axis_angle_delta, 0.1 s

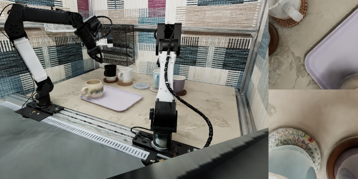R 499 -159 109, 29 2 -96, 18 -98 3, 7. L 292 167 200, 45 -20 -87, -72 -66 -22, 32. Camera -446 -425 395, 82 42 -38, 46 -89 0

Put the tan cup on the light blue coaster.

right position: -0.1 0.5 -0.7; rotation: 0.88 0.08 0.47 1.2; gripper: 0.0
left position: -7.1 2.4 -2.4; rotation: 0.79 0.25 0.56 11.3; gripper: 3.2
